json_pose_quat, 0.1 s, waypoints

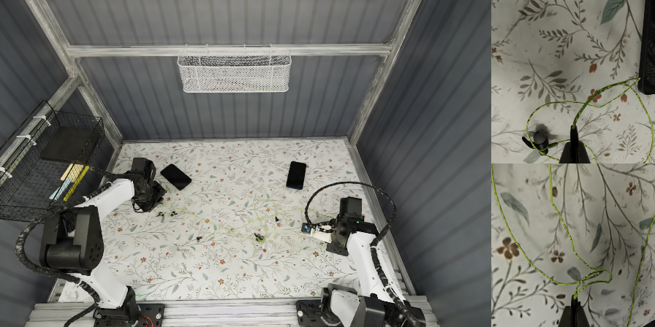R 208 -347 65, 31 -4 -95, 90 -30 31, 4. L 378 280 58, 32 -5 -95, 68 -69 26, 4. Camera -121 -57 882, 64 0 -77, -2 -100 -1
{"right": {"position": [0.208, -0.347, 0.065], "rotation": [0.109, 0.796, 0.584, 0.116], "gripper": 0.004}, "left": {"position": [0.378, 0.280, 0.058], "rotation": [0.086, 0.908, 0.386, 0.138], "gripper": 0.004}}

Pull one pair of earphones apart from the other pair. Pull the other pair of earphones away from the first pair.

{"right": {"position": [0.207, -0.353, 0.044], "rotation": [0.107, 0.814, 0.562, 0.097], "gripper": 0.000}, "left": {"position": [0.390, 0.285, 0.045], "rotation": [0.070, 0.899, 0.413, 0.131], "gripper": 0.000}}
